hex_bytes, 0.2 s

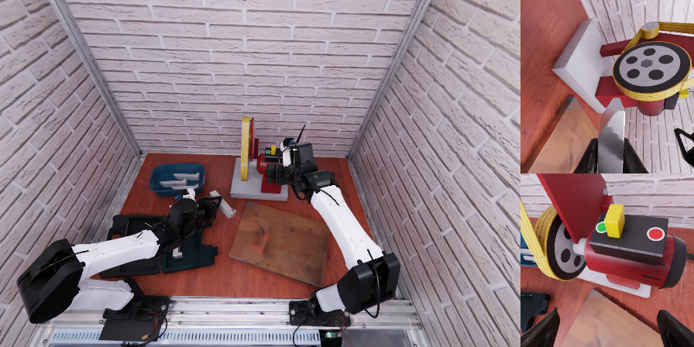R 90 600 521, -30 64 70, 95 18 25, 87. L -132 707 458, 48 34 81, 35 -92 18, 19. Camera 887, 3 76 65, 100 -3 0

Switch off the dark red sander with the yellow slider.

8F88B588175E8A192B04F83575778994D76C8D6FFF
